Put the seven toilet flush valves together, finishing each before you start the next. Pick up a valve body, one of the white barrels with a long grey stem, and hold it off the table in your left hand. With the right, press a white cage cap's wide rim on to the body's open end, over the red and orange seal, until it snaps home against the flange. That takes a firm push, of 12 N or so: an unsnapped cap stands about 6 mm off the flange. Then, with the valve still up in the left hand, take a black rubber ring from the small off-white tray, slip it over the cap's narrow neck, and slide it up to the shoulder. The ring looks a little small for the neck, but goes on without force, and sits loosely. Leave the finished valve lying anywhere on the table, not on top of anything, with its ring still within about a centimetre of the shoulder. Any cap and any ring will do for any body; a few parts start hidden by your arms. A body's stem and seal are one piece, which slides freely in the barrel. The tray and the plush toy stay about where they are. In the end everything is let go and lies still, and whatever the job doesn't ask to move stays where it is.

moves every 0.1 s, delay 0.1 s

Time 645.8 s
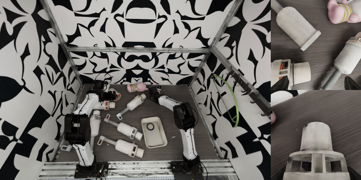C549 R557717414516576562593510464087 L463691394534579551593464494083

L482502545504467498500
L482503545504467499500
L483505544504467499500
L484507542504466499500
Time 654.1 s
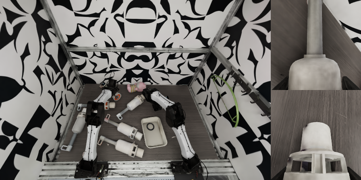C549 R567717393559578523514518403085 L456718428490579560568461562073

L501500500500500499488
R501499502 L501500500500500499488
R501498501 L501500500500500499488
R497484499
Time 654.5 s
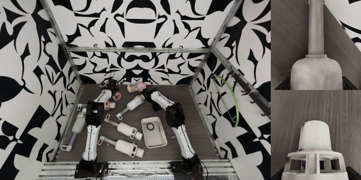C549 R567717393558579523513518403087 L456718428490579560568461562070

R493470497
R491461496
R490464495495494500500
R493474491489488500500
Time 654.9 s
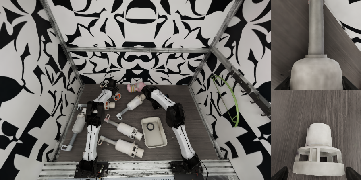C549 R565710394556579525513522403087 L456718428490579560568461562070

R499485489484483500500 L501485499
R500488491482480502500 L502470498
R500486494486482503500 L503465498
R502482496489483504500 L508458493
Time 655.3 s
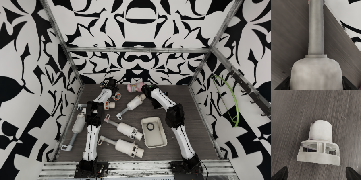C549 R563708392553582522526509404087 L456715428490580559568462563070

R504478497491484504500 L513455485
R504474499492483505500 L518448479
R502474501496487505500 L516445484504501500490
R501475502497486506500 L520440481506501501490
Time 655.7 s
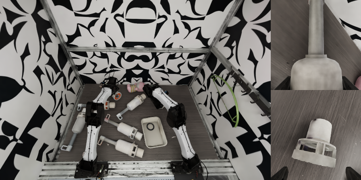C549 R563707391548586518539498408087 L458711425490582556567464565070

R501476501497485506500 L520443477506500501490
R502476502496483506500 L522447471505499501490
R502476504498487506500 L515457476504498501490
R502476504499486506500 L517460475503499502490
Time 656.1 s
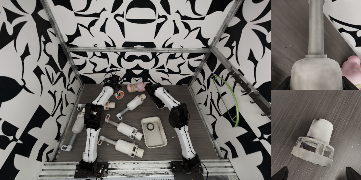C549 R564706391542589517550493414087 L465699419492581558568462562070

R502477503499485506500 L518462472502499503490
R502475503498483506500 L521462466501499504490
R501474505500486506500 L513464472502499503490
R501475505501485506500 L516463470502500504490
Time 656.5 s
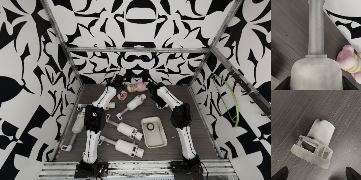C549 R565705390537591516561489421087 L472693412491582557570464562070

R501476505500484506500 L517465467502500504490
R502476504500482507500 L519467463501499505490
R501476505501485506500 L513471469501499504490
R502476505502485506500 L516471468501499504490
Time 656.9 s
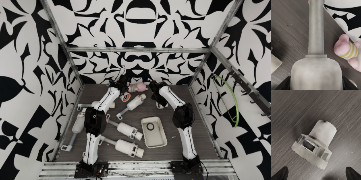C549 R566704390531594516571488431087 L480688404490582556572467561070

R501476505502484506500 L516472466501499505490
R502477504501482507500 L518470462501499505490
R501477505502485506500 L511469470502499504490
R501477506503484506500 L514469468503500504490
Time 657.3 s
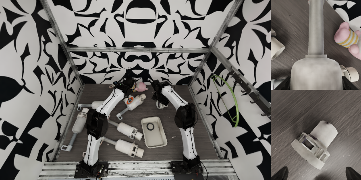C549 R567703390526595516580488441087 L488686395488584553574472561070

R501477505503483506500 L515469467503499504490
R502477505503481507500 L518469464503499504490
R501476506504485506500 L512470470503499503490
R501476507504485506500 L514471469503499503490
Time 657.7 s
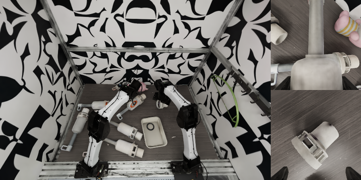C549 R568703390520597515588489453087 L496684386486585551577477560070

R500477506504483506500 L514472467503499504490
R501477506504481507500 L516473464503499504490
R502476505505485506500 L510476470503499504490
R502475506505484506500 L512480469502499504490
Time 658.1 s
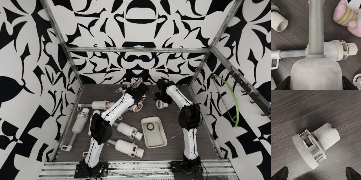C549 R569702391514598514593491466087 L504681377485585550579479558070

R500476506505483506500 L513483468502499504490
R501478506505481507500 L515484465502498505490
R501478506506484506500 L510489472502499505490
R501478506506484506500 L512495471501499506490
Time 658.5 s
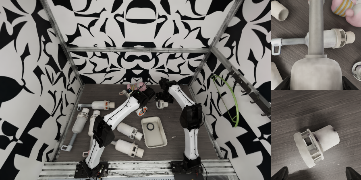C549 R571702391509599514598494479087 L512679368485585550580480557070

R500477507507482506500 L513502471500499507490
R500477506506480507500 L515505468499499508490
R500477506506484506500 L510504475499499507490
R501477506507484506500 L511507473499500507490
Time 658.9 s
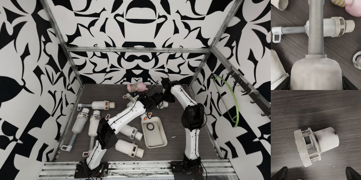C549 R572702391504599514600497493087 L519680359484585549581483556070

R500477506507483507500 L512509472500499507490
R501477506507481507500 L514511470500499508490
R501477507508484506500 L510508476500499507490
R500477506508483506500 L510512475500500507490
